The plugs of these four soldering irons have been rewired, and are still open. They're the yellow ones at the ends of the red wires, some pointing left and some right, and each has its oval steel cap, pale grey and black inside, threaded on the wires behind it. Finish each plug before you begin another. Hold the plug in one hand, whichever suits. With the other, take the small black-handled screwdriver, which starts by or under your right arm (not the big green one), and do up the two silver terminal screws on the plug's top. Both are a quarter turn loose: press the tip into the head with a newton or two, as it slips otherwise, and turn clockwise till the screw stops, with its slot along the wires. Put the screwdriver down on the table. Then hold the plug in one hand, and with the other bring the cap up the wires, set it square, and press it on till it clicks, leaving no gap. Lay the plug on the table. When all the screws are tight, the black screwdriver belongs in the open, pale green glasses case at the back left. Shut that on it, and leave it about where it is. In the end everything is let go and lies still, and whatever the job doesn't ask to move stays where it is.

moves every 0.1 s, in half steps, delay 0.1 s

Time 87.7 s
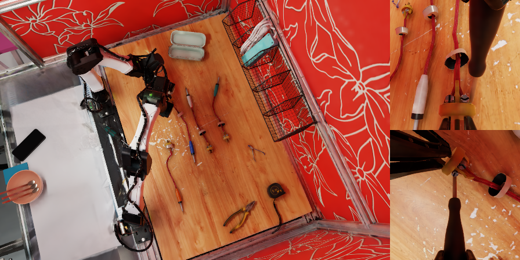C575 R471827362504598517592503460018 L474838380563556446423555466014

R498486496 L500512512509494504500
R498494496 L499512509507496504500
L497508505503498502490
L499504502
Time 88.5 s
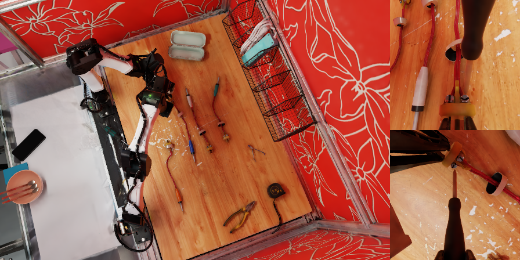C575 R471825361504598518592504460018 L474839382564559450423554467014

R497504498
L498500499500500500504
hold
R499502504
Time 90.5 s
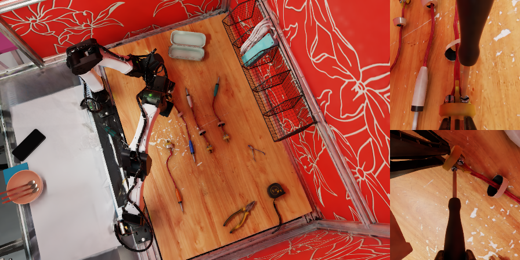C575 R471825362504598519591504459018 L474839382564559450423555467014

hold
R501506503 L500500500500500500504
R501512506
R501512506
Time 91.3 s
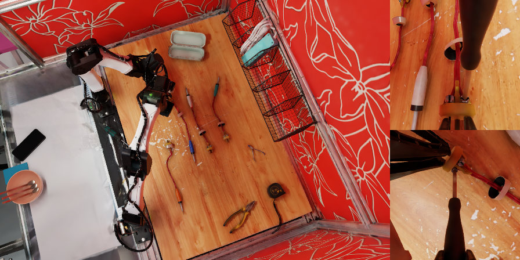C575 R471826363504598519591504459018 L474840382564559450423555467014

hold
L501498498498500499490
hold
L501498498498500499504
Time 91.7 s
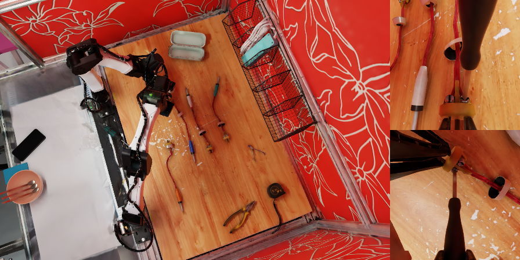C575 R471826363504598519591504459018 L474840382564559450423555467014

hold
hold
L501498498498500499490
hold
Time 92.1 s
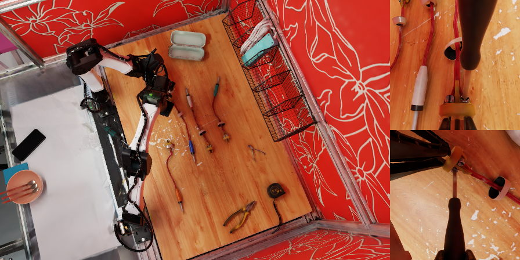C575 R471826363504598519591504459018 L474840382564559451423555467014

L501498498498500499504
L499496497
L499496497
L499496497497502501490
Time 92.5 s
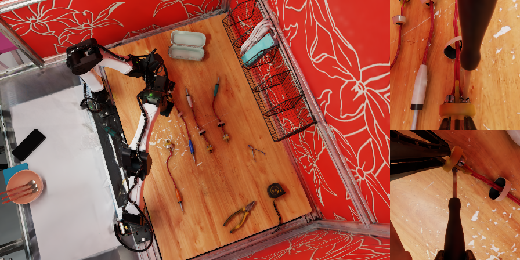C575 R471827363504598519591504459018 L474840382564559451423555467014

L502496497
L502496497497502501504
R501504506 L502496497
R503510509 L502496497
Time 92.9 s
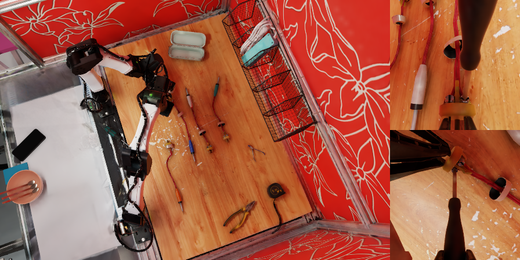C575 R471827363504598519591505459018 L474840382564559451423555467014

R503510509500506507490 L502496497498502499490
R503508509505514515490 L502496497
R503508509510528525490 L502496497498502499504
R504510508515540536490 L502496497
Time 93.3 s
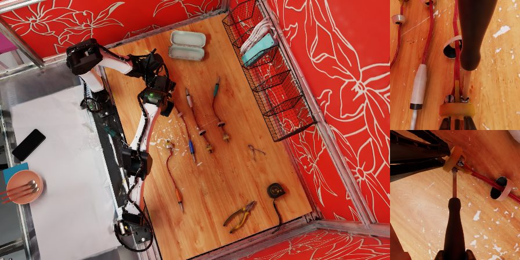C575 R471827363499598520589510455018 L473840382563560451423554467014

R503506509519548541490 L504492498
R503500509521552545490 L507486497499502494490
R505500511521554545490 L508486498500502493490
R503500509521554545490 L507486497499502494504
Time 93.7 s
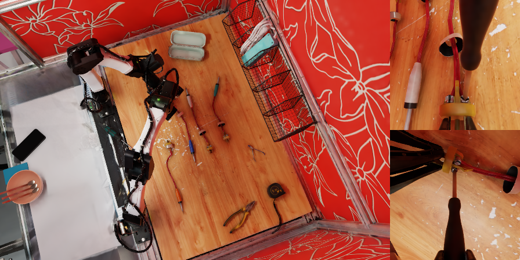C575 R470828363484594531571532438018 L473841382562561451422553466014

R502500511520554546490 L507488497499502494500
R502498511520554546490 L507488497499502494500
R501498513520554546490 L507488497
R500498512518554545490 L504490498499502494490
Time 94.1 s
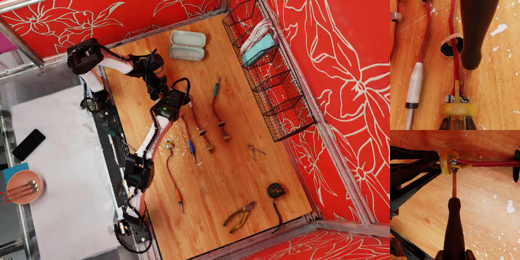C575 R470828363475586544547550428018 L473841382563561451422553466014

R500498512517554547490 L504490498
R501498513517554547490 L504490498499502494504
R504498512517554547490 L504490498
R504498512517554547490 L502492497
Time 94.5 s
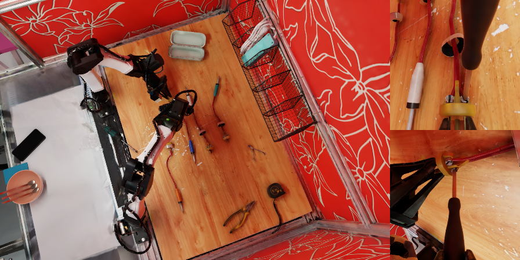C575 R469828363470573561510566425018 L474841383563561451423554466014

R504498512516554549490 L502492497
R503498514516554549490 L502494497499502497490
R501498513516554549490 L501494496
R501498513516554549490 L499496494498502499504
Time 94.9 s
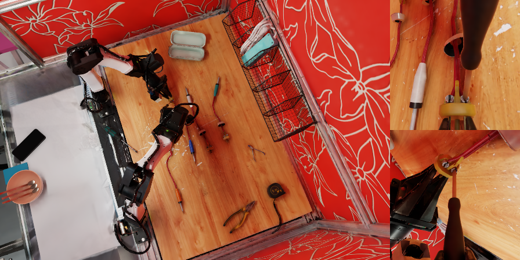C575 R469828363471562573480571433018 L474840383564560452423554466014

R502498511514546545490 L499496494
R502500511511540538490 L499498494
R499492504506532530490 L499498494
R495486497503526524490 L498498492
